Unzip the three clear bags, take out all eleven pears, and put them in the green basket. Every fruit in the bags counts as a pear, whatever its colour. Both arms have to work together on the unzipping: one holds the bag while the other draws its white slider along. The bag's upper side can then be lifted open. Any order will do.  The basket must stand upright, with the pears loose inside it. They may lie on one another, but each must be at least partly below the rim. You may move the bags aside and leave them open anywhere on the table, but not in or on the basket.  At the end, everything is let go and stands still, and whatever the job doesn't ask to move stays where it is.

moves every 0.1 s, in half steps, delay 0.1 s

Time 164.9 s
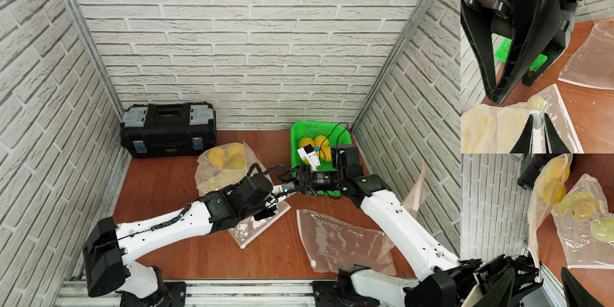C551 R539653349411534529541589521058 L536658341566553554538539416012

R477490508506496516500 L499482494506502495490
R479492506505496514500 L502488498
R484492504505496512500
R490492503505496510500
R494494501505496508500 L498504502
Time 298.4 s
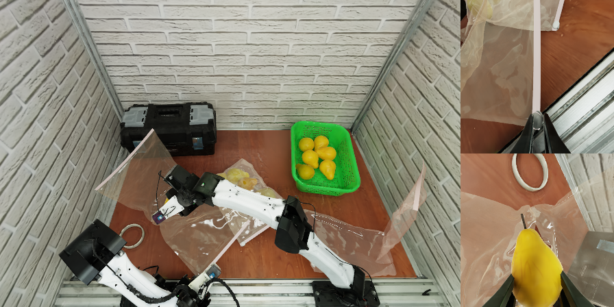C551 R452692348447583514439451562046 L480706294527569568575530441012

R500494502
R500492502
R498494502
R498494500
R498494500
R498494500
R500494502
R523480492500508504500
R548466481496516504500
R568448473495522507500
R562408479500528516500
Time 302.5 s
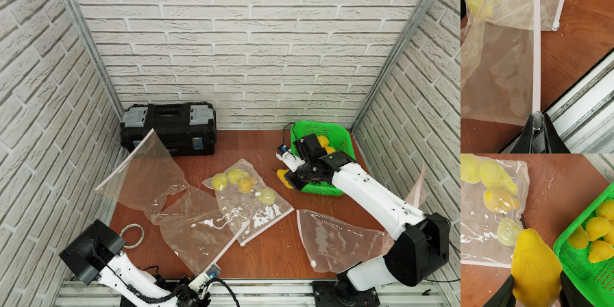C551 R558677366480588542579489560046 L480706294527569568575530441012

R582490520489542509500
R581492524489542509500
R581498522487542507500
R580500520485542508500
R580500520485542510500
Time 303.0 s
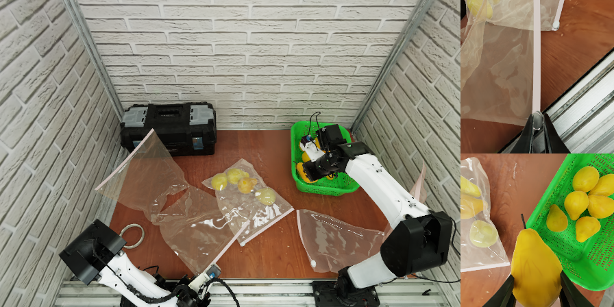C551 R575675373487590541593497536046 L480706294527569568575530441012

R580502518485542510500
R580502518485542510500
R574512518485546510500
R569522521483548510500
R552546521487536507500
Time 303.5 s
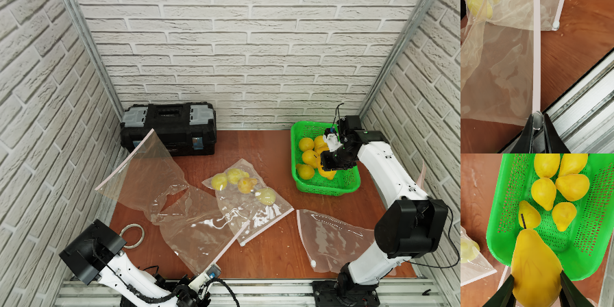C551 R591676380494593537600504508046 L480706294527569568575530441012

R540564522490522505500
R528570521496512502500
R517580524
R509582527
R505574526
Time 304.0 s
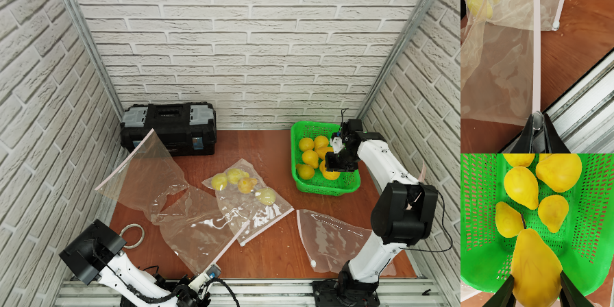C551 R597690383495595532600506499046 L480706294527569568575530441012

R503562526
R502540520
R501534514
R503532508
R502536502
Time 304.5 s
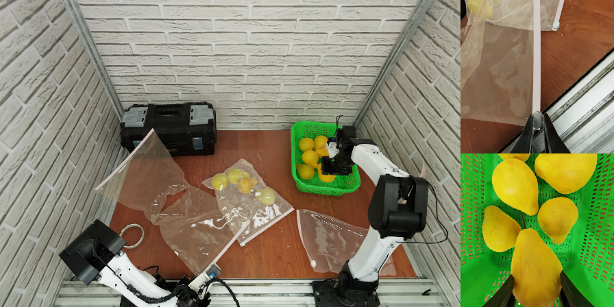C551 R597697387495594534600506499046 L480706294527569568575530441012

R502532500
R502530500
R502528500
R502530498
R501532494498502500506
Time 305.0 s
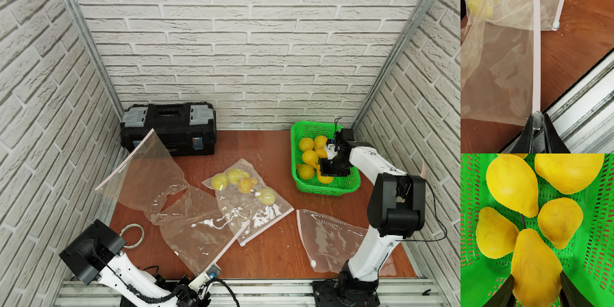C551 R597701387495594535600506499046 L480706294527569568575530441012

R501530494
R502524496
R502518498
R502514496
R501512494
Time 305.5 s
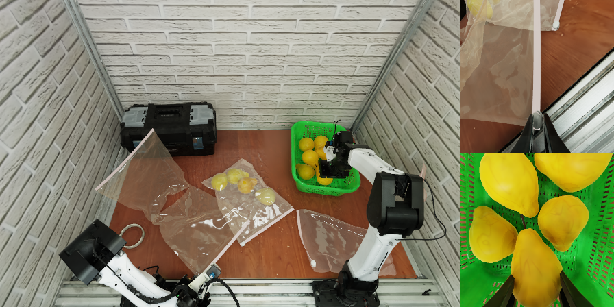C551 R597703388495594535600506499045 L480706294527569568575530441012

R501512494
R501514494
R501512494
R502508496
R502504498
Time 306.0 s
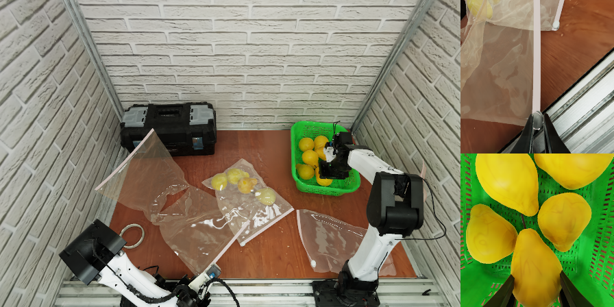C551 R597705387495594534600506499045 L480706294527569568575530441012

hold
hold
R502500500498500500523
R500500500498500500523
R500500500498500500514
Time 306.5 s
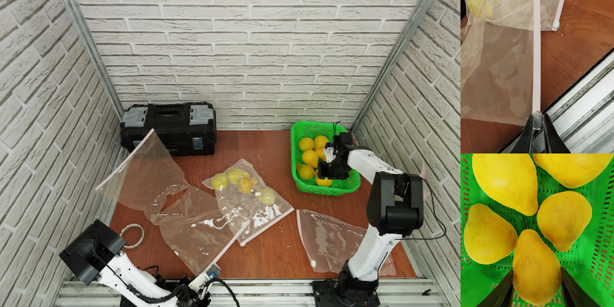C551 R597705387495594534600506498067 L480706294527569568575530441012

hold
R500496500
R500496500
R499450490 L512462515500490498500
R498404480 L523424532500480498500
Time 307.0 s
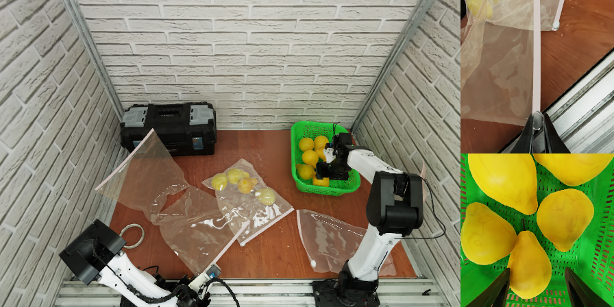C551 R597705386495594532600506498067 L480706294526569568575530441012

R499382468 L521418544500478498500
R498374458 L509434549502484502500
R496384446 L487460554507490509500
R497424454 L488476539507494511500
R489436451 L489478547505492508500
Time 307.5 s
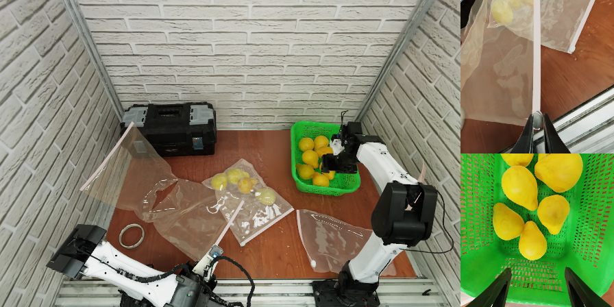C551 R597686382495594534600506498067 L481695303515569570585527455012

R480438446 L486480562504488504500
R470438445504484498495 L480480578504482500500
R465438449512470495495 L480484582504486498500
R455452450515456492494 L480490582504488502500
R450476447511448491494 L482494582504490504500
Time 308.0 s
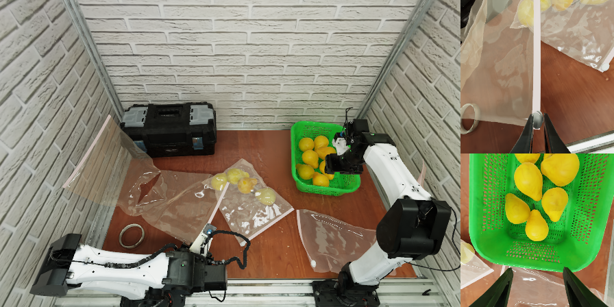C551 R593676373494593536600504506062 L474692318502569572591528470012

R442492448509442491494 L488494582502490502500
R439494454511440491494 L492496581502492500500
R437492456515440492494 L497494583500492496500
R436490460519442492494 L499494585502492496500
R436490462519442494494 L503498588501490494500
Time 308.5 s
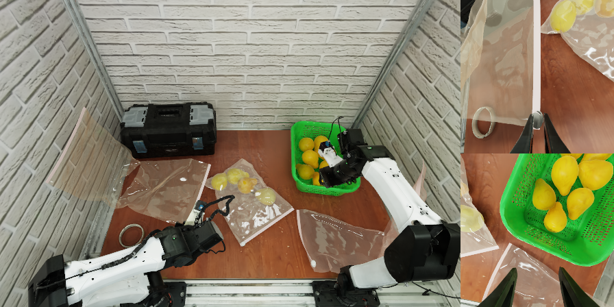C551 R583677362486593535592499539050 L465692334486569571593533486012

R436490462519442494494 L510494592503488492500
R436490464519442494494 L522504594507486487500
R436492462519442494494 L534512595510486485500
R436492460519442494494 L545532584512486483500
R438492460519442494494 L552542575514484482500
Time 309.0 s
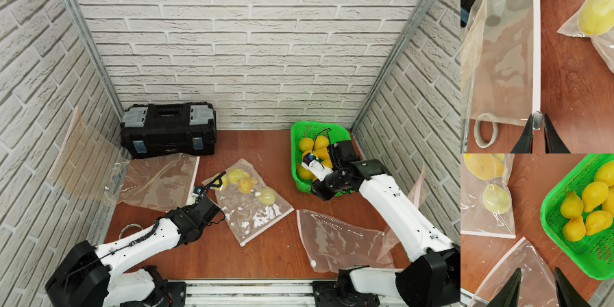C551 R573677353479591536576492565041 L462697347475571566593537496012

R438492460517442494494 L549536561516486482500
R436494460518442496494 L542526552518488480500
R436496460518442496494 L532502541520492480500
R437496458518444496500 L526488536518494482500
R437496458518444496500 L521488526515496486514
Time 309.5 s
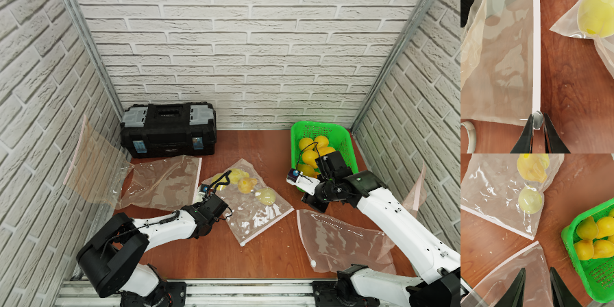C551 R561677344470589533545483587029 L466706353473570566594534501012

R438496460518444496500 L516490520511496489511
R442500460518444496500 L514490519511496489506
R444502462518444496500 L512490519509496491500
R444504464518444496500 L518474498509496491500
R444504466518444496500 L522456478506498495500
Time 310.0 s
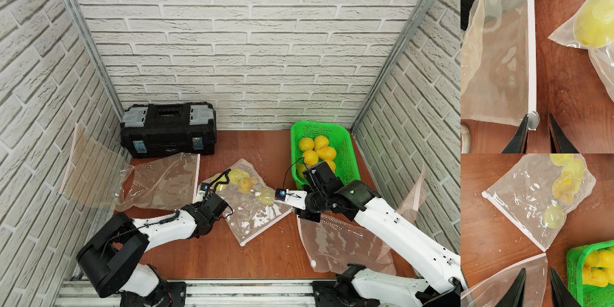C551 R551678335463589527513476596029 L467705354475569568595531504023

R446506467518444498500 L512438463503502492535
R449510469518444498500 L499426452501506490535
R444516468516448498500 L467428455496512484519
R440520466516452500500 L453440457490520481500
R434530465514460501500 L443456458484528480500
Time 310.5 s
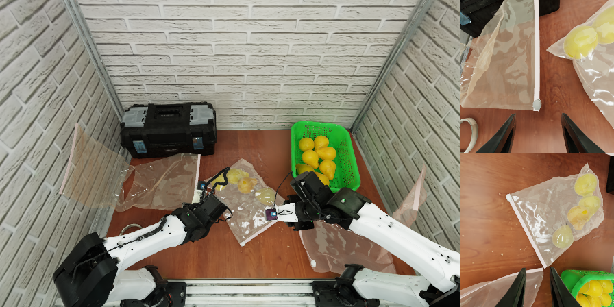C551 R542681329459589521481469593029 L467690349485567573598519504057

R432540467512468501500 L443472452478536482500
R433550473510472501500 L453480451476544482500
R436554481512476503500 L465482449476550480500
R440558488512478503500 L473480449478556478500
R443560490515478505500 L485468451481560474500
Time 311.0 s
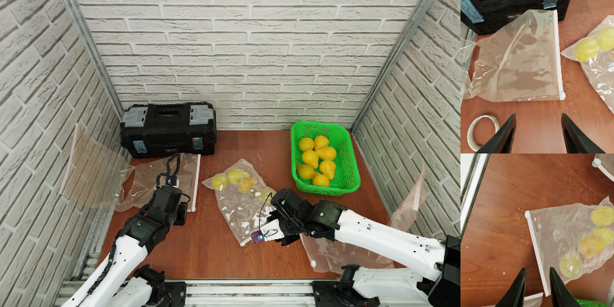C551 R532692322458590514462468587029 L449681344500572569600504495057

R445554494515480505500 L498456458487560471500
R449546495513482507500 L510454463493560471500
R454536499513484507500 L523464465495558472500
R466518502511488509500 L535476470498550478500
R472516499511488507500 L544482479500542484500
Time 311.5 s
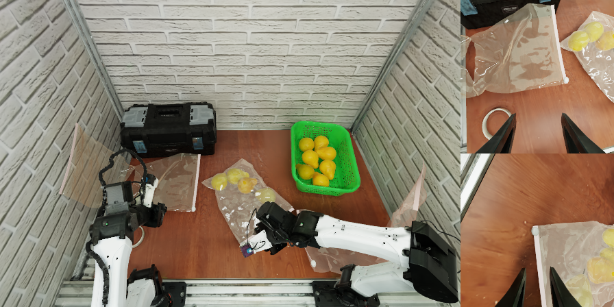C551 R524703320458590513453466582029 L440675340520576562598491481057

R476514499509490507500 L543484485505532487500
R477520494506490503500 L533484491507522489500
R483520494506490501500 L528482495507516491500
R485516493506490503500 L524482498507514493500
R485516495506490503500 L518484498506510495500
